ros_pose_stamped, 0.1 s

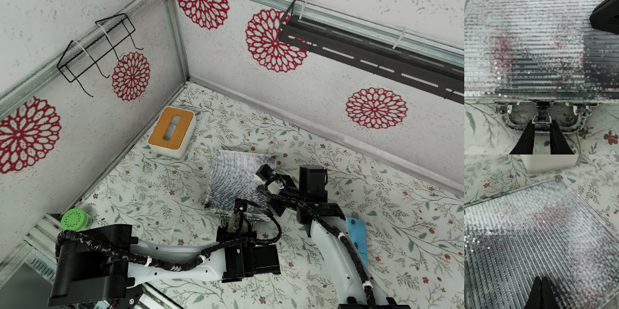R 425 54 76, 9 78 -61, 99 -11 1, 0. L 304 70 46, 62 29 -73, 38 -92 -5, 17. Camera 154 -3 764, 42 24 -87, 49 -87 -1
right_pose: {position: {x: 0.4252, y: 0.0545, z: 0.0761}, orientation: {x: -0.666, y: -0.603, z: -0.330, w: 0.290}}
right_gripper: {position: 0.0000}
left_pose: {position: {x: 0.3040, y: 0.0701, z: 0.0458}, orientation: {x: -0.915, y: -0.171, z: -0.355, w: 0.091}}
left_gripper: {position: 0.0171}

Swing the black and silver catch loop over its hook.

right_pose: {position: {x: 0.4220, y: 0.0499, z: 0.0617}, orientation: {x: -0.684, y: -0.600, z: -0.305, w: 0.280}}
left_pose: {position: {x: 0.3082, y: 0.0706, z: 0.0539}, orientation: {x: -0.917, y: -0.178, z: -0.350, w: 0.075}}
left_gripper: {position: 0.0298}
